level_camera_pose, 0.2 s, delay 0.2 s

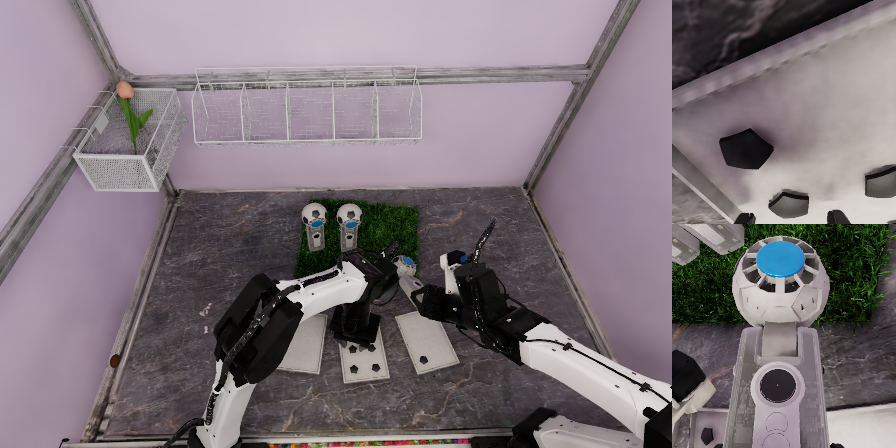R 190 760 417, -45 66 60, 86 50 9, 47. L 34 851 347, -3 98 -17, 96 -2 -28, 33. Camera 878, -1 77 64, 100 1 0
R548690354455566560586550509047 L508713337497598483596498472033

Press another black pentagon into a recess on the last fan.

R547690354455566560586551509001 L508716336495598480596500472032
